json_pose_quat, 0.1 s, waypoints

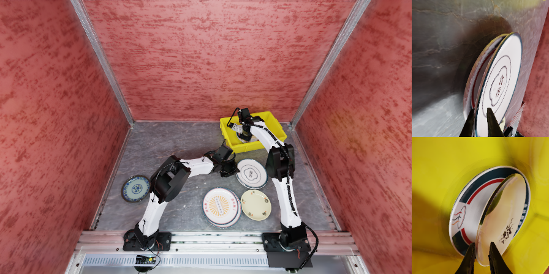R 562 -205 79, 44 -22 -87, 75 -44 49, 15. L 328 -120 48, 14 -70 -70, 9 -70 71, 15. Camera -121 59 889, 64 -1 -77, 0 -100 1
{"right": {"position": [0.562, -0.205, 0.079], "rotation": [0.212, 0.837, 0.486, 0.138], "gripper": 0.015}, "left": {"position": [0.328, -0.120, 0.048], "rotation": [0.384, 0.920, 0.066, 0.047], "gripper": 0.015}}

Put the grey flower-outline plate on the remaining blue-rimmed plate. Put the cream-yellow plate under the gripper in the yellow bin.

{"right": {"position": [0.555, -0.207, 0.066], "rotation": [0.198, 0.843, 0.487, 0.117], "gripper": 0.018}, "left": {"position": [0.321, -0.116, 0.042], "rotation": [0.321, 0.944, 0.072, 0.033], "gripper": 0.014}}
